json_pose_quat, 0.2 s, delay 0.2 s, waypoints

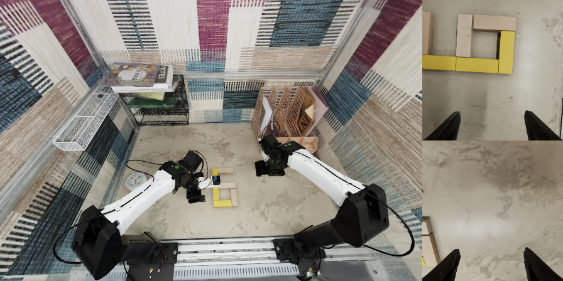R 296 -208 113, 16 -1 -99, 0 -100 1, 74. L 213 94 114, 2 -41 -91, -100 -5 1, 75. Camera -43 58 797, 63 -1 -78, -3 -100 -1
{"right": {"position": [0.296, -0.208, 0.113], "rotation": [0.004, 0.997, -0.001, 0.082], "gripper": 0.074}, "left": {"position": [0.213, 0.094, 0.114], "rotation": [0.147, 0.710, -0.672, 0.151], "gripper": 0.075}}

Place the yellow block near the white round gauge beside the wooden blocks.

{"right": {"rotation": [0.003, 0.997, 0.001, 0.081], "gripper": 0.075}, "left": {"position": [0.211, 0.147, 0.115], "rotation": [0.217, 0.675, -0.674, 0.209]}}
